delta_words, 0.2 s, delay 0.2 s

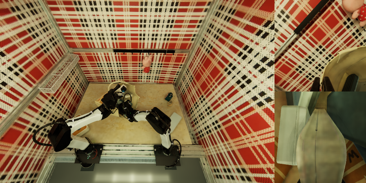R -190 773 453, -77 36 52, 28 93 -23, 29. L -147 557 520, 15 -7 99, 71 71 -6, 5. Camera 895, 1 77 64, 100 -1 0

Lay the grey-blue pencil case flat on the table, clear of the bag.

R right 29 up 10 near 18 tipaway 1 ccw 1 tipleft 1 close 29 L right 7 down 7 near 2 tipnear 1 cw 1 tipleft 1 close 5
